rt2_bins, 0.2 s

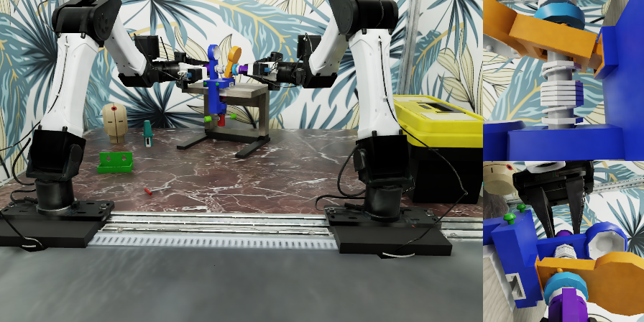R 467 -48 240, 38 93 1, 14 -6 99, 24. L 520 78 240, 50 -86 2, 2 -1 -100, 26. Camera -658 -73 354, 95 4 -32, 4 -100 0

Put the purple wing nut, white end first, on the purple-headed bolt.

0 128 129 128 160 201 135 255 128 128 128 128 128 128 214
